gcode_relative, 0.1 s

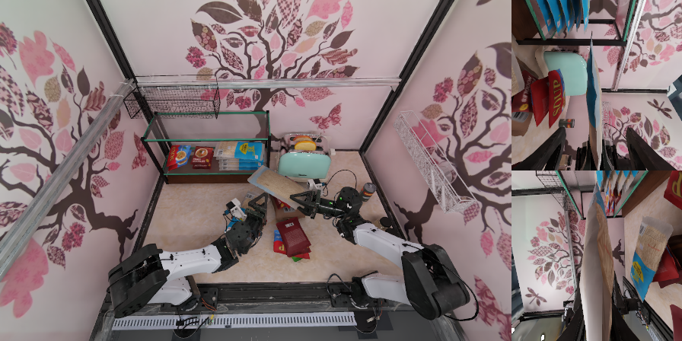R 276 -78 231, 30 95 -3, -6 -1 -100, 24. L 271 29 230, 89 -45 0, 0 1 100, 65. Camera -123 61 883, 64 0 -77, -2 -100 -1

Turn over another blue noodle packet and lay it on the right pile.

T1 G91 G1 X-0.2 Y0.7 Z-1.8 A0.0 B0.1 C0.2 S21.7
T2 G91 G1 X0.0 Y0.0 Z0.0 A0.0 B0.0 C0.0 S65.6
